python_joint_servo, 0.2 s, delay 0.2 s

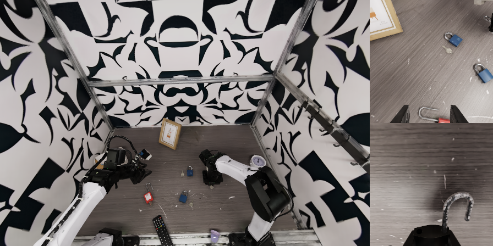R joints 28 102 64 -53 0 28, 269 -157 43, 0 0 -100, 1 -100 0, 31. L joints -10 65 53 -40 26 31, 281 177 200, 44 -54 -71, -77 -64 1, 45. Camera -62 -17 877, 70 0 -72, -2 -100 -2
right.servo_j([0.494, 1.776, 1.122, -0.922, -0.002, 0.485])
right.gripper.move(0.031)
left.servo_j([-0.174, 1.141, 0.933, -0.690, 0.453, 0.538])
left.gripper.move(0.045)

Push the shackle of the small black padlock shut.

right.servo_j([0.553, 1.507, 0.999, -0.805, 0.073, 0.271])
right.gripper.move(0.000)
left.gripper.move(0.046)
